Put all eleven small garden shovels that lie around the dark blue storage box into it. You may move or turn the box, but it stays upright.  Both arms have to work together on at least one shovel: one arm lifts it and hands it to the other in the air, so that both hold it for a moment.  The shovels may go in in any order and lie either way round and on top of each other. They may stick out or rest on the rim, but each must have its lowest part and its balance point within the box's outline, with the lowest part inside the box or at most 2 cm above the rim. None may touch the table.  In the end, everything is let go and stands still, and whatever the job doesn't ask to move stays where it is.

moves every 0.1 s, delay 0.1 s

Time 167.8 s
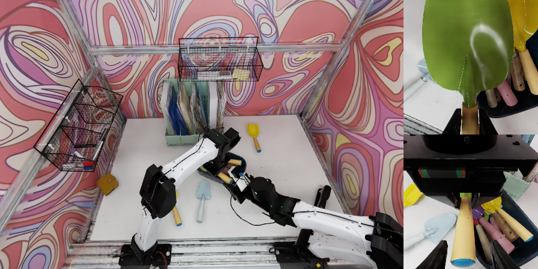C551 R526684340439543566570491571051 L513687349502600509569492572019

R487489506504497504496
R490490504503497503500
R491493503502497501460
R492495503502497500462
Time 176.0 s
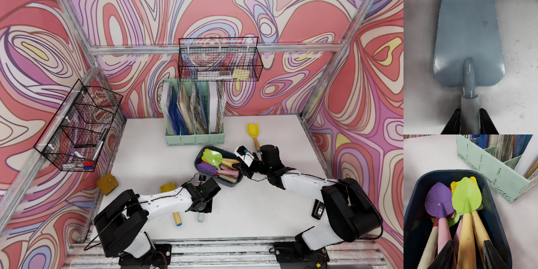C551 R537694367430552549553492584034 L498715322512597522599490488021

R510479510492511492500 L495449501499496500490
R516481515491515490500 L499447503498494499490
R516495511489514490500 L497463500497494501490
R521508511486515489505 L496468500495488502490
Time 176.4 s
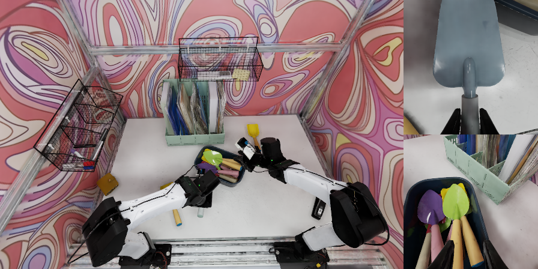C551 R539685372437556555561491579034 L499700324515596524599487489021

R525513514484517489505 L498467502494483501490
R522512514486515490500 L501469504495484500490
R526514518484517489500 L506477510496480500490
R531516519482519489500 L506488513494477501490
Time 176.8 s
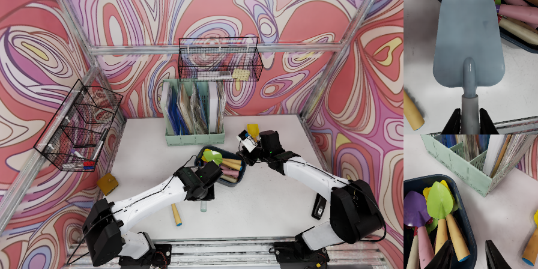C551 R543684377449564557571493570039 L501689326515596525599484501021

R534515524480521488505 L511495520494474500490
R537515524479522489505 L515498525496473498490
R537516522478523489500 L517500527497472498490
R537518519477523490500 L518501527497472498490
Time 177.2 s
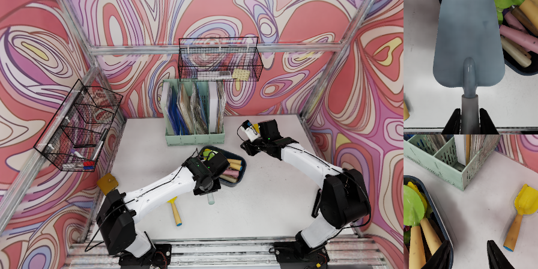C551 R552684388466575557583495556043 L505687332511596524596483523021

R537518517476523491500 L520501528498471497490
R537518515475522491500 L519501528499471497490
R537520514474522492500 L518501528499471497490
R536522512473522493500 L517502529499471497490
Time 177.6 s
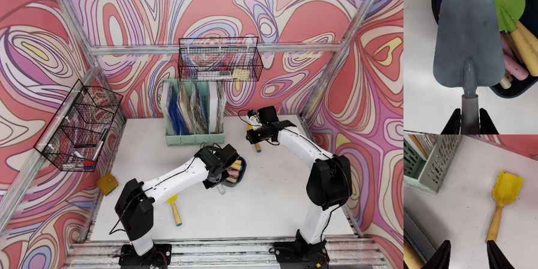C551 R561684400481584551593498537043 L513686341509596526586479546021

R535528508473521494500 L516503528499471497490
R532532502474519495500 L513504525499473498490
R526531494476515496500 L509504519498478500490
R519529488479512496500 L507504516498480500490
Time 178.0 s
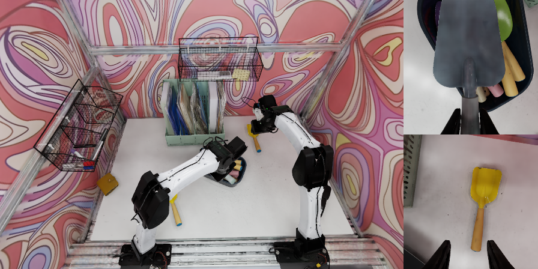C551 R569688410492592539598501518043 L520686349508595529571474566021

R513525485482509497500 L505505514498482501490
R509522485485507497500 L504506513499483501490
R508520487487506497500 L502507512498485501490
R507521488489504497500 L500507508498487502490
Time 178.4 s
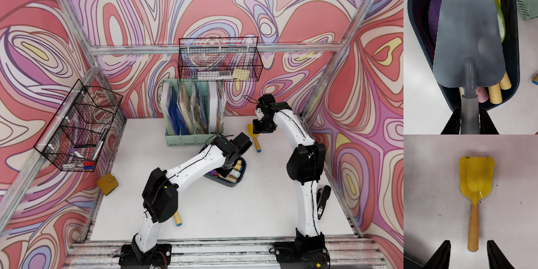C551 R572692410495595531600502509043 L523686354506595530560472575021

R507521488490502497500 L499506506498489502490
R506522488491501497500 L498506504498491502490
R506524489491501497500 L497507504498492503490
R505526489491501497500 L498507504499492503490
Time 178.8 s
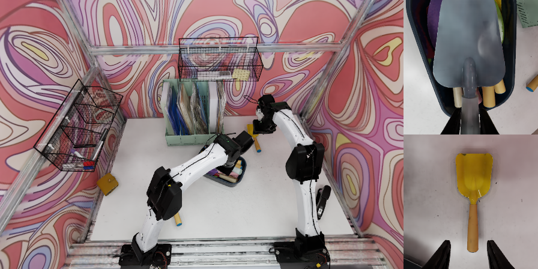C551 R573694410496596528600502506043 L525686356505595531553472580021

R504524491492500497500 L497508503499494503490
R504522491493500497500 L497508502498495503490
R504520491493500497500 L497507501498497503490
R504518491493500497500 L497507500498497503490
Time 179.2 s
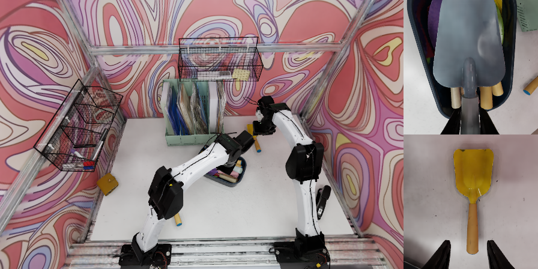C551 R573696410496596527600502506043 L525686357504595531549471582021

R504515492494500497500 L497507500498498503490
R504514492494500497500 L497507500498498503490
R504513492494500497500 L497507500498498503490
R503511492494500497500 L498504500
